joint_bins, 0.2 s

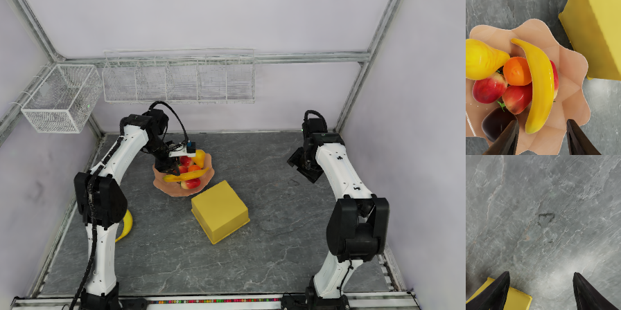R joints 0 101 90 -60 0 43, 399 -307 165, 31 0 -95, -65 -73 -21, 66. L joints -14 130 128 -80 19 70, 443 142 144, 4 -34 -94, -100 -9 -1, 49. Camera -116 -58 892, 63 -1 -77, -2 -100 -1

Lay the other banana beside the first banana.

128 128 128 128 128 128 174 128 128 127 128 128 128 132
